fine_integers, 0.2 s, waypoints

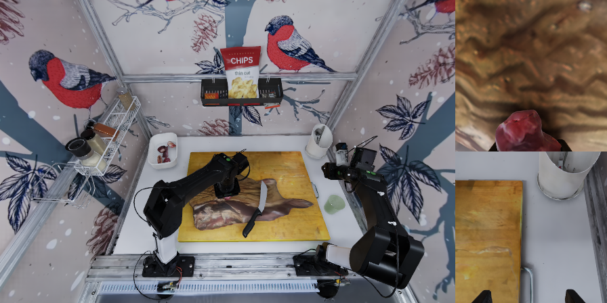R 344 -393 197, 70 0 -72, -1 -100 0, 53. L 253 70 124, 4 2 -100, 20 -98 -1, 36. Camera -126 62 876, 65 0 -76, -1 -100 -1
34439,-39259,19691,29108,-115,11805,5347,25343,7004,12406,-31146,-3093,-644,3607

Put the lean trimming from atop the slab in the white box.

34437,-39268,19672,29122,-116,11791,5348,25242,7038,12362,-31098,-3090,-575,2989
